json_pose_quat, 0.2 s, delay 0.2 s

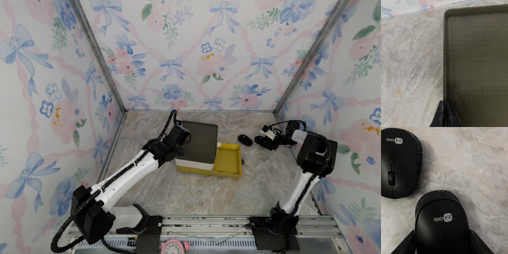R 460 -398 26, 45 41 -79, 76 -63 11, 62. L 307 149 223, 68 -3 -73, -15 -98 -9, 5. Camera -112 85 859, 64 -1 -77, 0 -100 1
{"right": {"position": [0.460, -0.398, 0.026], "rotation": [0.086, -0.849, -0.419, -0.310], "gripper": 0.062}, "left": {"position": [0.307, 0.149, 0.223], "rotation": [0.016, -0.926, 0.086, -0.366], "gripper": 0.005}}

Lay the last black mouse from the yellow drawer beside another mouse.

{"right": {"position": [0.469, -0.400, 0.010], "rotation": [0.080, -0.849, -0.408, -0.326], "gripper": 0.061}, "left": {"rotation": [0.016, -0.926, 0.086, -0.367], "gripper": 0.000}}
